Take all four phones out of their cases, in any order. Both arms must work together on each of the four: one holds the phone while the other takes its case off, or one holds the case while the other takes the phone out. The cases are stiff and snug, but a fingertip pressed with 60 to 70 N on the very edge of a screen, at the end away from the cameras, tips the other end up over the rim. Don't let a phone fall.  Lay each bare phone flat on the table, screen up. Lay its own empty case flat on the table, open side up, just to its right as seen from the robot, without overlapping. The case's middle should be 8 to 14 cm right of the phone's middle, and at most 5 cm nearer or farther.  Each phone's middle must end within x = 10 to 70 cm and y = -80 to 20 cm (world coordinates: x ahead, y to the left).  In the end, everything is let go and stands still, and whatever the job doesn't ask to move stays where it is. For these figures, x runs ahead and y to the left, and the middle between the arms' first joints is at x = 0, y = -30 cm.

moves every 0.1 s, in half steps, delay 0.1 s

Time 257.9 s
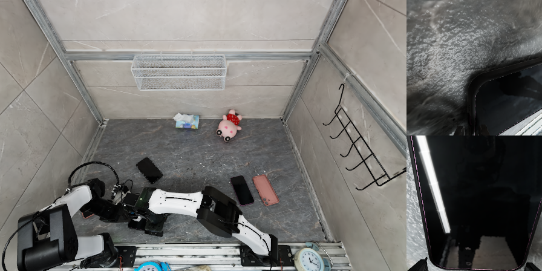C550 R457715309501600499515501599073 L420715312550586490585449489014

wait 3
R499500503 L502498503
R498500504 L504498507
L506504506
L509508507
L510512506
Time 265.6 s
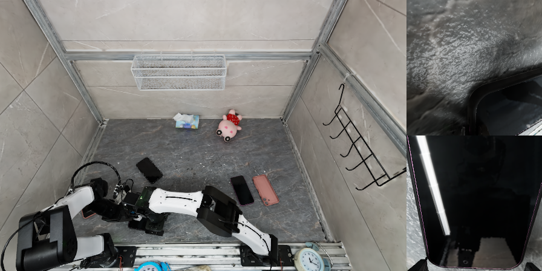C550 R457714310502600499515501599073 L421717314549587492586451490014

R493492500 L489534481495508512500
R495494499 L489534481495508512500
R495494499 L489534481495506512500
R495494499 L489534481495506512500
R496494500 L489534481495506512500
R496494500 L489534481495508512500
R496496500 L489534481495508512500
R496496500 L489534481495508512500
R498496501 L489534481495506512500
R498496501 L489534481495506512500
R500496500 L489534481495508512500
R500496500 L489534481495508512500
R500496500 L489534481495506512500
R500496500 L489534481495506512500
R500496500 L489534481495508512500
R500496500 L489534481495508512500
R500496500 L489534481495506512500
L489534481495508512500
L489534481495508512500
R499496498 L489534481495506512500
R501498497 L489534481495506512500
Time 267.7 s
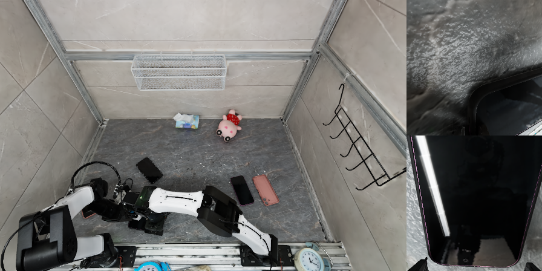C550 R457714310501600499515501599073 L421717314549587492586451490014

L489534481495508512500
L489534481495508512500
L489534481495506512500
L489534481495506512500
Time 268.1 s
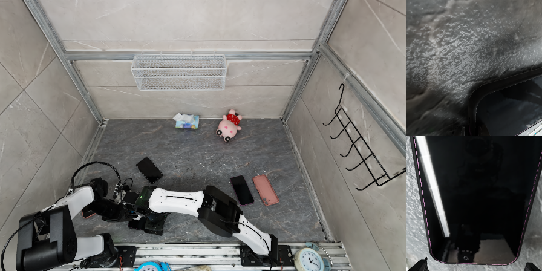C550 R457713310501600499515501599073 L421717314549587492586451490014

L489534481495508512500
L489534481495508512500
L489534481495508512500
L489534481495506512500
L489534481495506512500
L489534481495508512500
L489534481495508512500
R499500498 L489534481495508512500
R500500496 L489534481495506512500
L489534481495506512500
L489534481495508512500
L489534481495508512500
L489534481495508512500
